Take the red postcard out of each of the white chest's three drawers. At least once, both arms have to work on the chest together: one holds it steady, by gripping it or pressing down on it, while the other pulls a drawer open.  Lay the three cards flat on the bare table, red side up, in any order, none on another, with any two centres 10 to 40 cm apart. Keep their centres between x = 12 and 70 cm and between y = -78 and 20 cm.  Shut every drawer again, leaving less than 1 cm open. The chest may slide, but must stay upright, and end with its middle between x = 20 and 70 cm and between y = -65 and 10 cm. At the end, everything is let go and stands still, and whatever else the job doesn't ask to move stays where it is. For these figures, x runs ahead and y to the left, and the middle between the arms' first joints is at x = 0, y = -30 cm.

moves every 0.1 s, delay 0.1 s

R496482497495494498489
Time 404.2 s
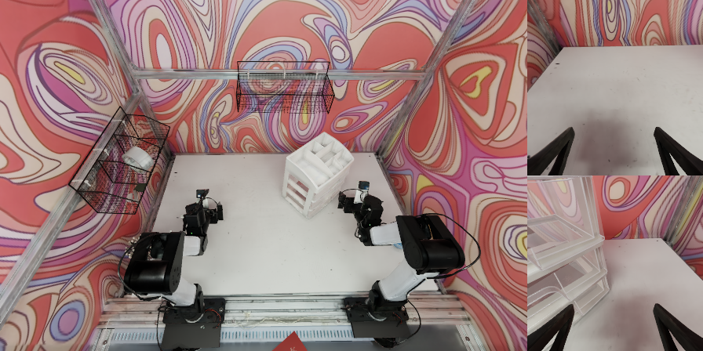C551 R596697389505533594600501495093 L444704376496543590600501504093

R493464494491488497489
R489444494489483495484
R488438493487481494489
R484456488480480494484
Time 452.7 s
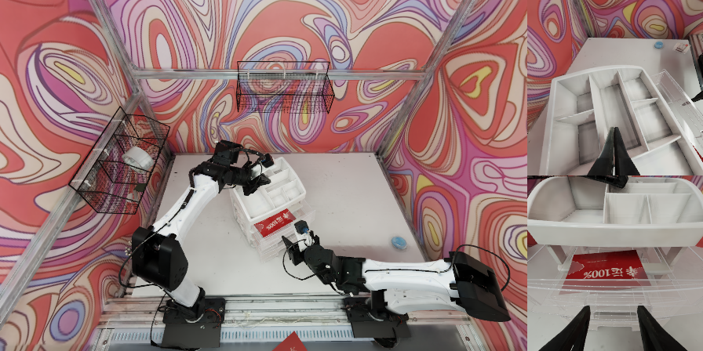C551 R522680333454537581587499550056 L507657367578557527525510404000

L488545489484496511500
R504504495497500496500 L486532483481496513500
R508508490494499492500 L484518478477496514500
R510509488493499491500 L483511476476496514500
R512510487491499490500 L483497478482496513500
R514515485490499488500 L485482482489496510500
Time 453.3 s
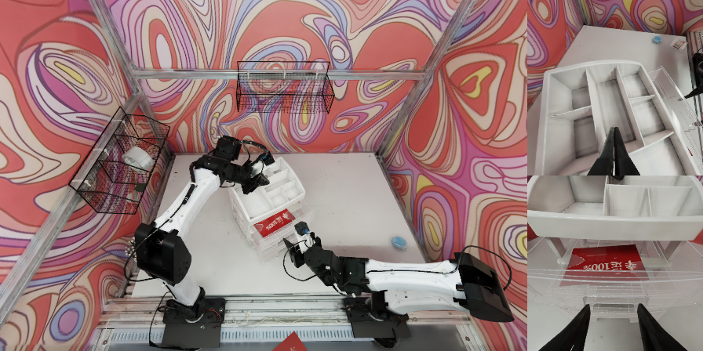C551 R523681331455542579586497550056 L505657365573565521527501404000

R514516485490499487500 L487474488495496507500
R512504490493494491491 L482474482502495509500
R509491495497490494491 L476475476509493511500
R506487498499490497500 L478477477510494509500
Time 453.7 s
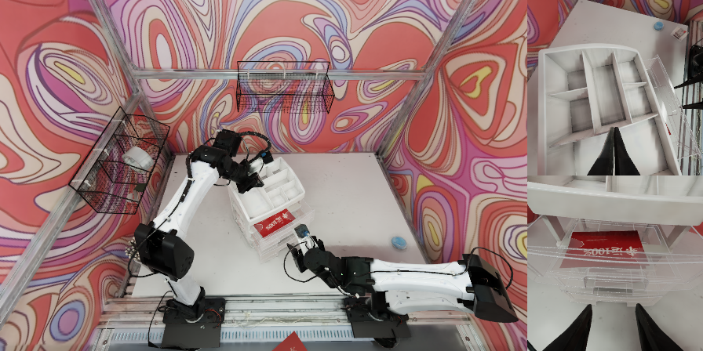C551 R526683327456551574584495554050 L500655361562576518532496405000

R503482500500488498500 L476473472513493509500
R501482499501486497500 L477474470513492509500
R501484499501486497500 L481480472511493508500
R502476501502484499487 L488482480510493506500
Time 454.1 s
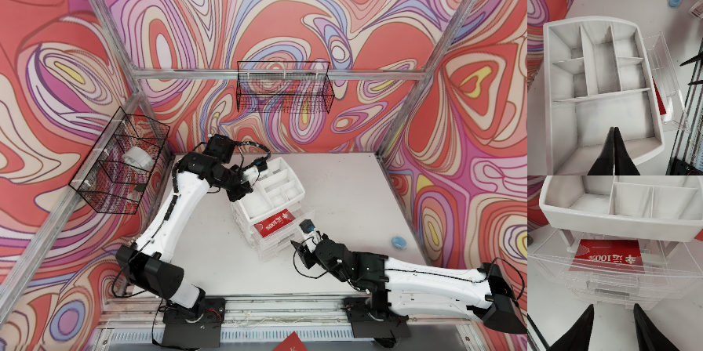C551 R527676328448550570579496561048 L491652352549583527539507408000

R505469503502483499487 L495485489510493504500
R507462505502481501494 L499488492509493503500
R503473500501484500500 L501487495508495500500
R500478502501482499492 L501484495510494500500
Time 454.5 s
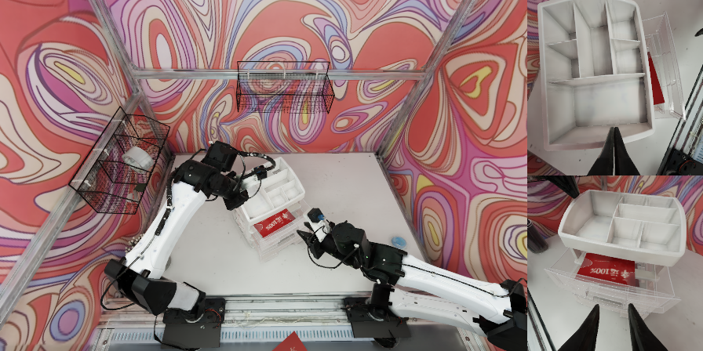C551 R530664332439545565572498569035 L488653347539586532542514410000

R498481506500479497492 L501482494511493500500
R499479511500481498495 L502482492511494500500
R495477516499478497492 L507484489513491504500
R490483517498474495493 L512488486515488508500
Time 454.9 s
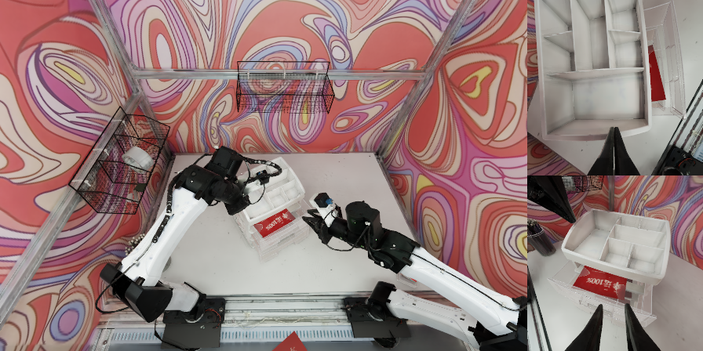C551 R532655337432543559564497577025 L488653344531588537544521413000

R491490512497478496500 L511489489514489506500
R491494513496477495492 L512491490514487507500
R491496513495476494492 L513492490515485508500
R493492514497480496500 L514491491513488505500
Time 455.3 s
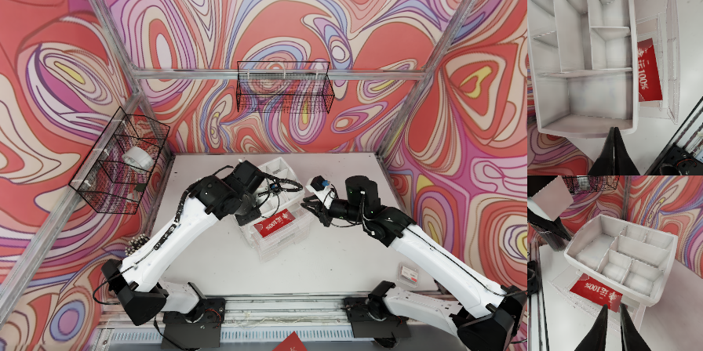C551 R530651346425548545550497587015 L493655338517588545544534417000

R491494517497480496495 L521497493512490505500
R489498515495479495495 L524498498512490505500
R489498513495482496500 L524495498511492502500
R486503514495484496500 L530498503509495497514
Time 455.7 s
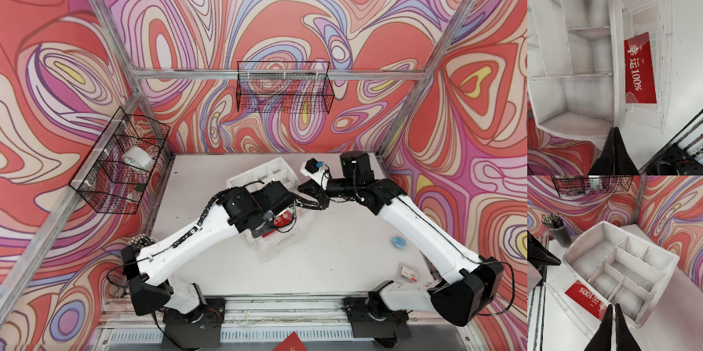C551 R527646356420551533536496593006 L500660333501586551540546421000

R482507511493484496500 L531500508508496492506
R480505513494485496500 L531499511507498490500
R475510514493484496500 L534505513506499489500
R471515510491483495500 L534511515506499490500
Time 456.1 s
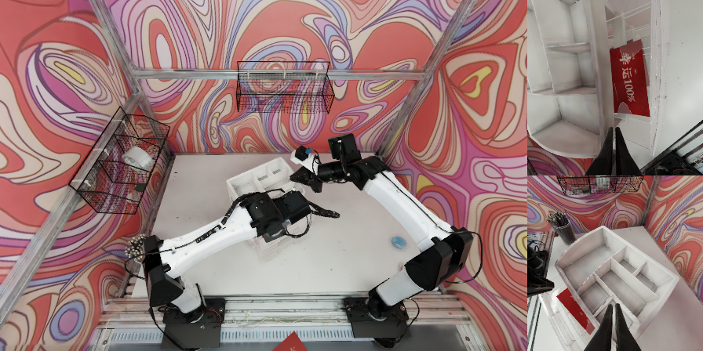C551 R521645364419554523524496597006 L506665334497585553539550422003

R474514504491484496500 L529510513506499491500
R472514504492485496494 L521511510505499491500
R473512506494486497494 L514509506505498491500
R470508512496486498500 L511508504505498490500
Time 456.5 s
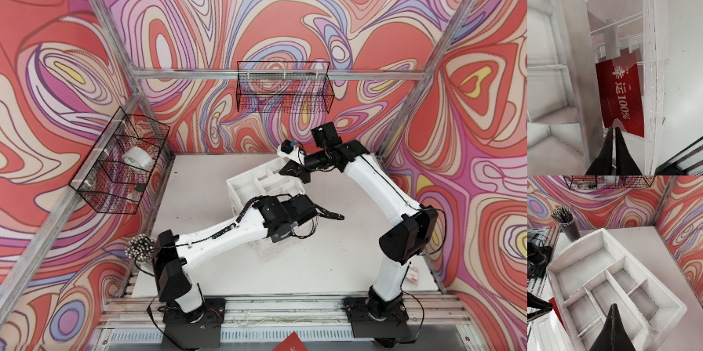C551 R512646371419557512512497599000 L511673336496585553539550422002

R472518510497490500500 L511506497505497491500
R476528506497494501500 L512504490505496491500
R486533497495496500500 L519497478505496491500
R490528497496497501500 L524493470505496491500
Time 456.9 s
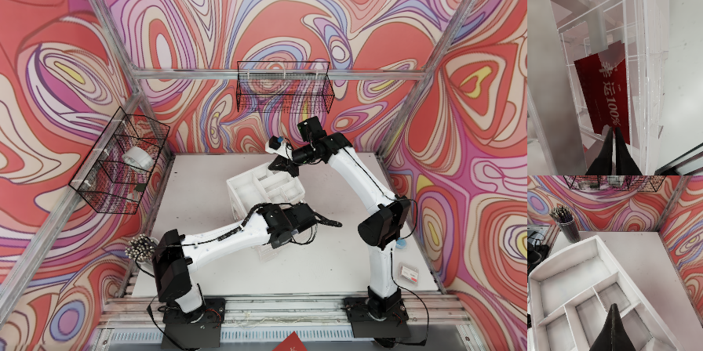C551 R504649376418557507505495600000 L511679334494585553539551423002

R495523496497497501500 L527493464503497491505
R497520495498498501500 L527494464502497492505
R499518494 L526493469501497492500
R500524494497499499500 L525491474501498492500
